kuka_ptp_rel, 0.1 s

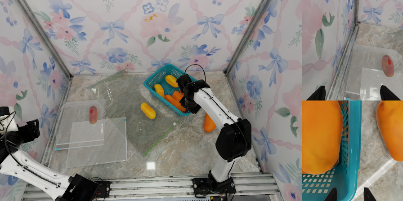R joints 19 104 94 -71 16 63, 365 -226 147, 21 -22 -95, -70 -71 1, 33. L joints 65 62 75 -59 41 33, 210 494 318, 82 20 -54, 25 -97 1, 74. Camera -85 -2 918, 55 -1 -84, -3 -100 -1

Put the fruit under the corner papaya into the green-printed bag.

R: PTP_REL {A1 -0.24, A2 -0.24, A3 -0.42, A4 2.21, A5 -1.18, A6 -4.08}
R: GRIP(38.1)
L: GRIP(74.7)
